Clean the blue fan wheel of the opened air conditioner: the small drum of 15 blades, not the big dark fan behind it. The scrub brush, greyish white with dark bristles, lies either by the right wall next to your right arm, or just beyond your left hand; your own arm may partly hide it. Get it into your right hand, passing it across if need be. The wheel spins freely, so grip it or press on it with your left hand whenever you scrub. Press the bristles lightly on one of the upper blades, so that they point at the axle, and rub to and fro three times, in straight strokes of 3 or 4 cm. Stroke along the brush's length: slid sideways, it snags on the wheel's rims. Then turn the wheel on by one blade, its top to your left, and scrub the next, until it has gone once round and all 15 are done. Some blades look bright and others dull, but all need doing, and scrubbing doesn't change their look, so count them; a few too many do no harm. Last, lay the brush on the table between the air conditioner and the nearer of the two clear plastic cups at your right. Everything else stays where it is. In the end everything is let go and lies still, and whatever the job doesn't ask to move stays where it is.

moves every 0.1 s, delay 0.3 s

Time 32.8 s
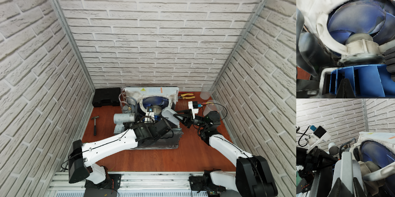C549 R539642346404492528525524594015 L503655344497555583600505500000

R501494500504501500490 L493482510510493497500
R501496502 L493482510510493497500
R500497502 L493483510510493498500
R500498502 L491484509509493499500
R500498502 L490485507508494500500
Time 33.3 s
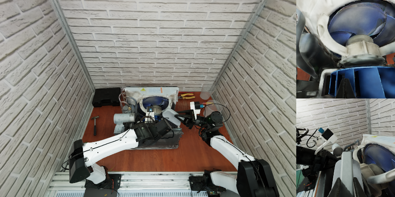C549 R540640344404491526524521595015 L503654344497554584600503501000

R500498502 L490487505506495501500
R500498502 L492489503505497501500
R500498502 L494491502503498501500
R500498502 L496493501
R500498502 L497495500
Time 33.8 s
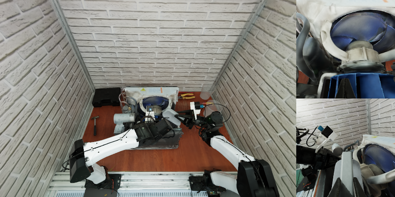C549 R540640344404491526524520595015 L503652346494549587600502506000

R500498501 L498496500
R500498501 L499497499
L499497499
L499497499
L499497499
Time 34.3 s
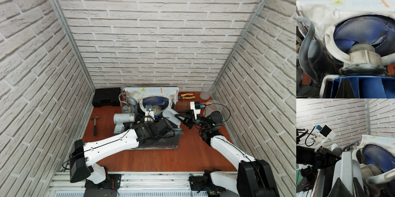C549 R540639344404491527525520595015 L502651346492547588600503507000

L500497499
hold
hold
L501502500
L501502500
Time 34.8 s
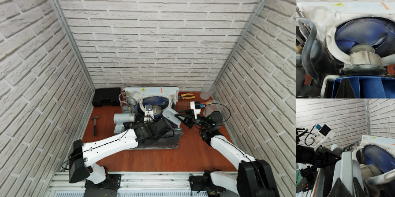C549 R540639344404491527525519595015 L501650346493547588600502507000

L501502500
L501502500
L501502500
L501502500
L501502500
R499501499499499501490 L505509496495503499500
L508516492491506499500
R498502499 L511522488487509499500
R498504500498499501490 L512525485484510500500
R498507500 L509521487487508501500
R497509501 L505516490491506501500
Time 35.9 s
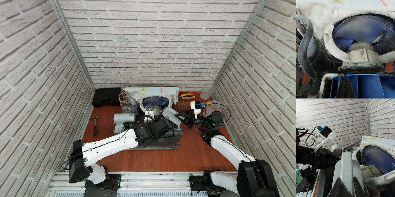C549 R540638344404490527525519595015 L503652345496551586600501504000

R494515500 L504512492493505501500
R491521499 L504512493494504501500
R492520499 L505512493494504501500
R495516499 L505512494495503502500
R492507502500499500490 L504512494495503502500
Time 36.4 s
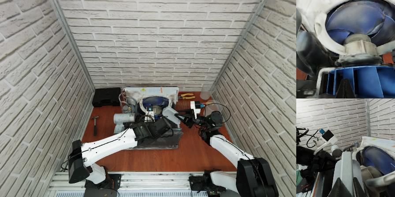C549 R539639345404489526524519595015 L504654344500558582600500499000

R486501503501497500490 L504511494495503502500
R480498505502496500490 L504511494496503502500
R477494506502495500490 L504511495496503501500
R477494506502496500490 L505510495496503501500
R478495506501496500490 L505510495496503501500
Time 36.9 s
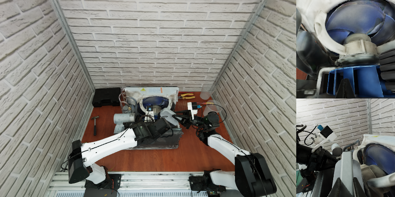C549 R535641345404489524522519596015 L503654344500558582600501499000

R491502503499499499490 L505510495496503501500
R504509501498502499490 L504510495496503501500
R514514498496504499490 L504510495496502501500
R519518494496505499490 L504510495496502501500
R522519492495505499490 L505509495496502500500
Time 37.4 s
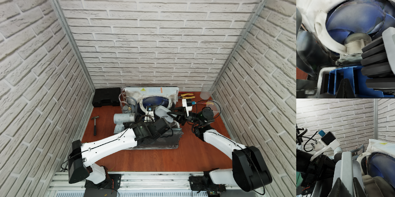C549 R529638347403487519516516597015 L503654344500558582600501499000

R521518489496504499490 L505509496496502500500
R506510493497500499490 L505509496497502500500
R493503495499497499490 L505509496497502500500
R483498499500494499490 L505509496496502500500
R478495502501493499490 L505510495496502500500
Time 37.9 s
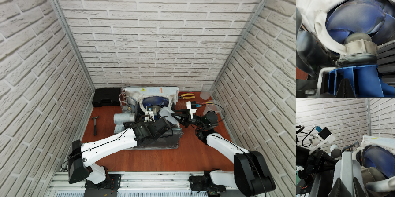C549 R537642346404488527525519595015 L503654344500558582600501499000

R477494504501494499490 L504509495496502500500
R477496504501495499490 L505509496496502500500
R491502501499498499490 L505509496496502500500
R504509500498502499490 L505509496497502500500
R515515498496504499490 L505509496497502500500
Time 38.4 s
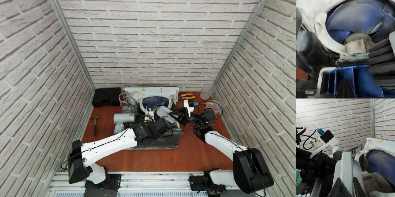C549 R530638347403488520518516597015 L503654344500558582600501499000

R519518495495505499490 L505509496496502500500
R522519492495505499490 L505509495496502500500
R520518489496504499490 L505509495496502500500
R507511492498500499490 L505509496496502500500
R493503495499496499490 L505509496497502500500
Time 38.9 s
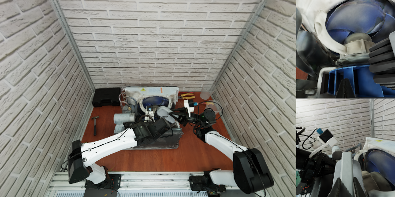C549 R534640347404488524522518596015 L503654344500558582600501499000

R483498499500494500490 L505509496497502500500
R478495501501493500490 L505509496496502500500
R477494503501493500490 L505510495496502500500
R477494503501494499490 L505509495496502500500
R490501501500498499490 L505509496497502500500
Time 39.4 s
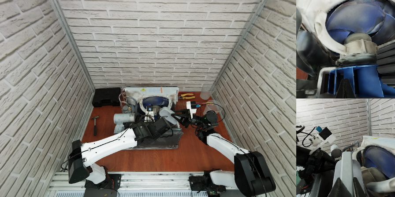C549 R533640346404488524521518596015 L503654344500558581600501499000

R504508499498501499490 L505509496497502500500
R513515497497504499490 L505509496497502500500
R515517495496504499490 L505509495496502500500
R515516493496503499490 L505509496497502500500
R509512494497501499490 L505509496497502500500
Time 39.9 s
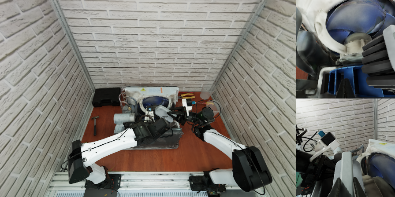C549 R530638347403487520518517597015 L503655344500558581600501499000

R507511493497501499490 L505509496497502500500
R507511492 L505509496497502500500
R508512491 L505509496497502500500
R509512491497500499490 L505509496496502500500
R508511490497500499490 L505509496496502500500
